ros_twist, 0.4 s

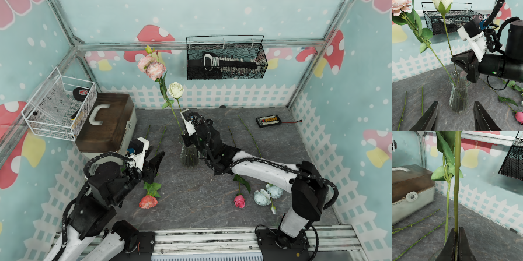R 376 77 297, 87 47 -16, 49 -86 15, 3. L 210 171 343, 84 -52 -17, -53 -85 0, 39. Camera -126 52 889, 61 -2 -79, -2 -100 1

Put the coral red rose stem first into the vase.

right_twist: {linear: {x: -0.067, y: -0.046, z: 0.005}, angular: {x: -0.01, y: 0.00, z: -0.01}}
right_gripper: {position: 0.044}
left_twist: {linear: {x: 0.081, y: 0.043, z: -0.158}, angular: {x: 0.24, y: 0.66, z: 0.28}}
left_gripper: {position: 0.039}
